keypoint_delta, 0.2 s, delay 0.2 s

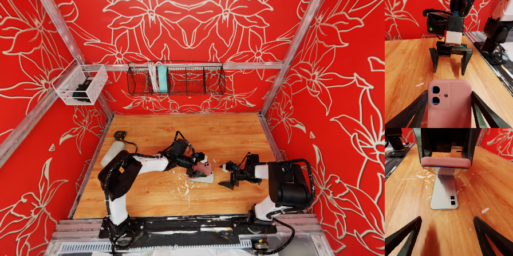R 159 827 368, -88 43 19, 17 -8 98, 93. L 66 770 379, 90 41 -12, -14 2 -99, 74. Camera 866, 0 76 65, 100 0 0

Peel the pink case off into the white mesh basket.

R499507491498491491499510492 L517534496504500534494503453
